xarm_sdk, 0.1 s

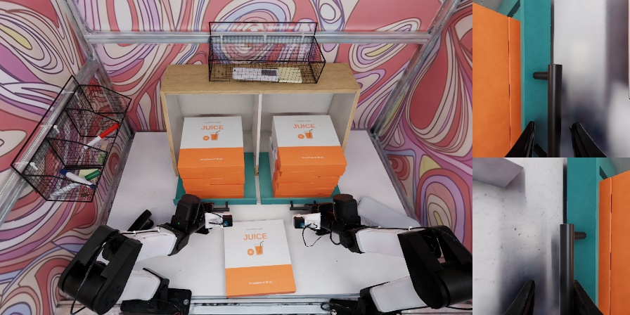R 309 -169 29, 62 45 -64, 70 5 71, 35. L 291 175 38, 71 -35 -62, -67 -6 -74, 34. Camera -140 57 870, 63 4 -78, 6 -100 0
right.set_servo_cartesian([308.8, -169.5, 28.7, 132.2, -16.9, 111.6])
right.set_gripper_position(311)
left.set_servo_cartesian([290.6, 175.2, 38.3, -129.9, -16.0, -103.2])
left.set_gripper_position(307)

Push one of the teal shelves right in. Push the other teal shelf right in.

right.set_servo_cartesian([317.0, -167.8, 38.3, 129.9, -15.6, 112.2])
right.set_gripper_position(303)
left.set_servo_cartesian([288.9, 172.9, 40.2, -129.7, -15.5, -103.9])
left.set_gripper_position(303)
